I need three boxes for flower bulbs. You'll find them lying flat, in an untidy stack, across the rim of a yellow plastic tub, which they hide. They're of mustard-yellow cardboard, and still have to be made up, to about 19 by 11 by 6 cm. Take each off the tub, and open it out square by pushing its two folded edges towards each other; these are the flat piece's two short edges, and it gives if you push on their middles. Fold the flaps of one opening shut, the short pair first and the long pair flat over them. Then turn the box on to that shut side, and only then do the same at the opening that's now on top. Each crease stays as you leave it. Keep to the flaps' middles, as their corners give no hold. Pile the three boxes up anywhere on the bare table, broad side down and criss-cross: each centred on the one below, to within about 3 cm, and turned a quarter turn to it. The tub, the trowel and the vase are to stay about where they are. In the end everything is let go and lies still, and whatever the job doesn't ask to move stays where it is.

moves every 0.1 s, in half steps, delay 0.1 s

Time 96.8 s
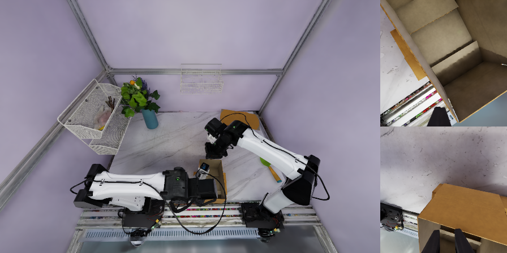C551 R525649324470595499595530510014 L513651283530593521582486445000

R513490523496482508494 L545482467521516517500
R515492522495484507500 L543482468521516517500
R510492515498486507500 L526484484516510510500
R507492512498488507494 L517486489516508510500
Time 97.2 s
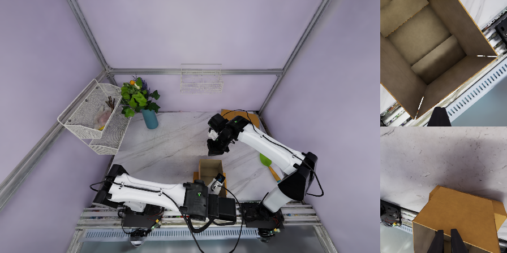C551 R528649328469595495594532514006 L522650275525594525576497435000

R506492511498488507494 L514484492515508509500
R506492513497490505500 L521484488513510510500
R506492513498492504500 L518488491512508508500
R503492510499492506500 L513488497512506508500
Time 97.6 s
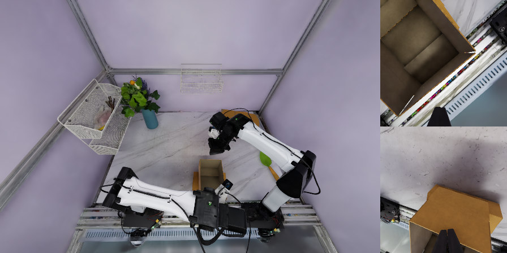C551 R529649330468594492593533517000 L525650272522594527573503431000

R505492509499492506500 L510488497513508507500
R505492509499494506500 L510488497512508506500
R503492510499494506500 L510490497511508507500
R503492510499494506500 L510490500511506507500
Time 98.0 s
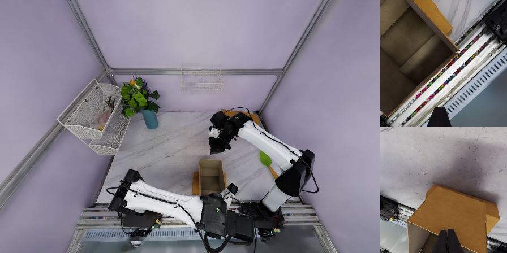C551 R530649330468594491592533519000 L528649269520594529570507429000

R502492509499494506500 L510488503509506505500
R502492509499496506500 L504490505510504503500
R499492506 L499490508508504501500
R498492507 L499490508508502501500
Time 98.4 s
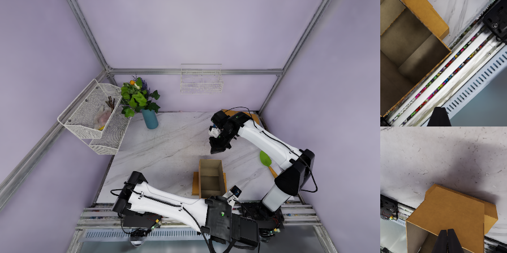C551 R530649331468594490592534520000 L529649268519594530569509428000

R498492507 L500490510507502502500
R498494507 L500490510507502502500
R499496506 L501492507506502501500
L501496507
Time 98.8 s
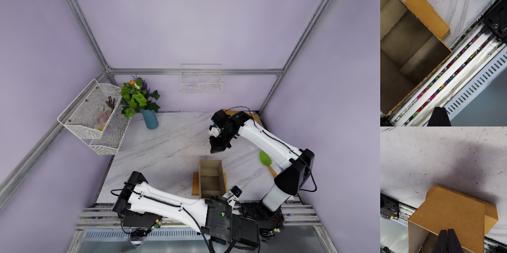C551 R530648331466594490591535520000 L529648269519593531568510428000

L498498504
hold
hold
hold
